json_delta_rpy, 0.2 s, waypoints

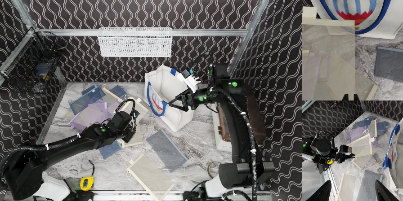R 301 -155 354, 24 82 -52, 76 -49 -43, 71. L 301 45 128, 58 -31 -75, -62 -76 -17, 10. Camera -129 -55 885, 63 0 -78, 0 -100 0

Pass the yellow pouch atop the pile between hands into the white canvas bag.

{"right": {"grip": 0.75}, "left": {"position": {"x": -5.0, "y": -43.6, "z": 58.7}, "rotation": {"roll": -10.0, "pitch": -12.0, "yaw": 1.2}, "grip": 0.00}}
